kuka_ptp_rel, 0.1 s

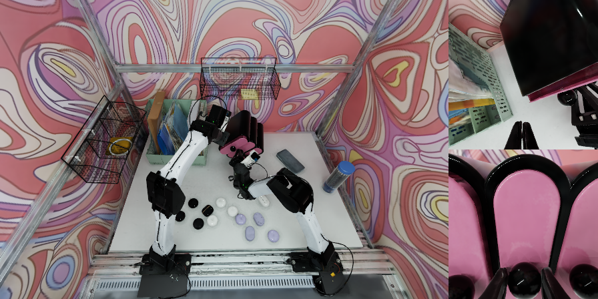R joints 43 131 68 60 50 46, 481 -27 125, 99 -12 -2, -10 -72 -69, 30. L joints -27 116 123 -57 -9 6, 477 84 258, 62 -15 -77, -45 -87 -19, 0. Camera -127 67 881, 64 -1 -77, -1 -100 0

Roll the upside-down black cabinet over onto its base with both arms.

R: PTP_REL {A1 0.27, A2 0.88, A3 1.11, A4 -0.27, A5 2.21, A6 3.72}
R: GRIP(0.0)
